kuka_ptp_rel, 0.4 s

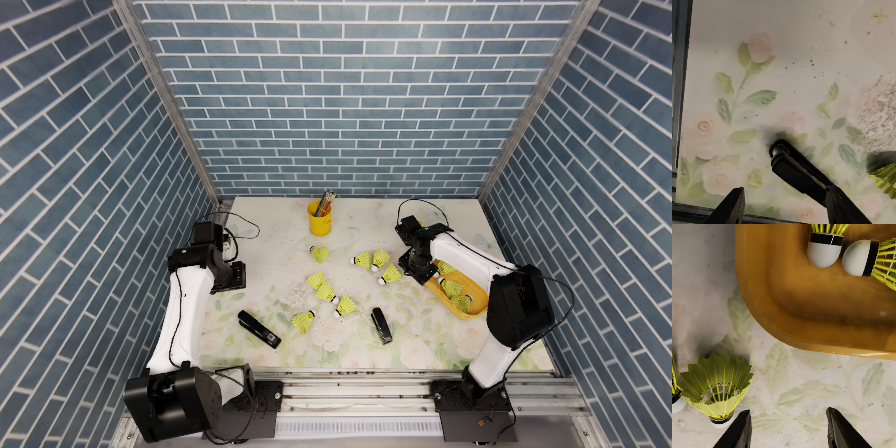R joints 23 101 77 -60 10 72, 324 -196 97, 14 -12 -98, -76 -65 -3, 46. L joints 10 70 67 -69 0 0, 247 348 189, 30 5 -95, 17 -99 0, 52. Camera -122 62 883, 64 0 -77, 0 -100 0

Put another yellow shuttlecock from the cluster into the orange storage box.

R: PTP_REL {A1 9.66, A2 14.22, A3 18.60, A4 -6.89, A5 0.90, A6 12.13}
R: GRIP(47.2)
L: GRIP(52.6)
